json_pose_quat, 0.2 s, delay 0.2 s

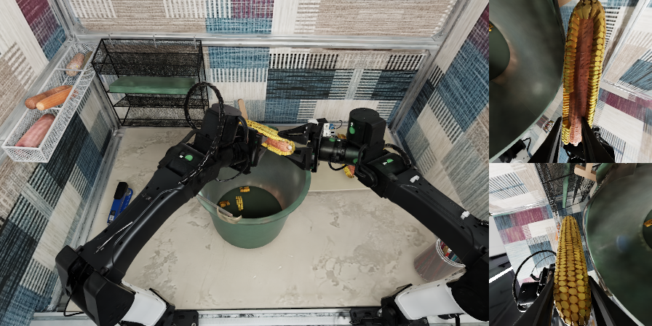R 331 -15 353, 35 92 -18, -24 -9 -97, 47. L 334 38 350, 62 -62 -48, 50 -15 85, 26. Camera -147 94 885, 62 -2 -79, -2 -100 1
{"right": {"position": [0.331, -0.015, 0.353], "rotation": [0.640, -0.738, 0.210, -0.053], "gripper": 0.047}, "left": {"position": [0.334, 0.038, 0.350], "rotation": [0.492, 0.747, 0.425, 0.135], "gripper": 0.026}}

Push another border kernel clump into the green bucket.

{"right": {"position": [0.322, -0.010, 0.352], "rotation": [0.642, -0.740, 0.198, -0.033], "gripper": 0.003}, "left": {"position": [0.327, 0.040, 0.353], "rotation": [0.398, 0.808, 0.428, 0.080], "gripper": 0.031}}
